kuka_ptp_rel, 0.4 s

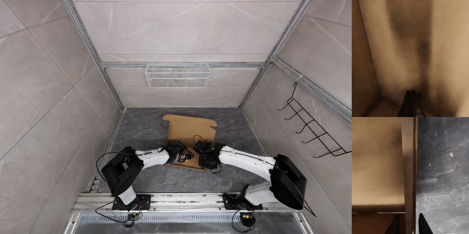R joints 47 89 52 -51 5 57, 186 -124 49, 9 -3 -100, -17 -98 1, 25. L joints -48 99 49 -19 -17 53, 274 75 15, 45 -6 -89, -89 12 -45, 0. Camera -51 66 801, 65 -1 -76, 0 -100 0

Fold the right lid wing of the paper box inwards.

R: PTP_REL {A1 -3.78, A2 -9.79, A3 -4.08, A4 5.34, A5 4.25, A6 -8.48}
R: GRIP(31.8)
L: PTP_REL {A1 -0.10, A2 -0.06, A3 -0.04, A4 -0.01, A5 -0.10, A6 -0.18}
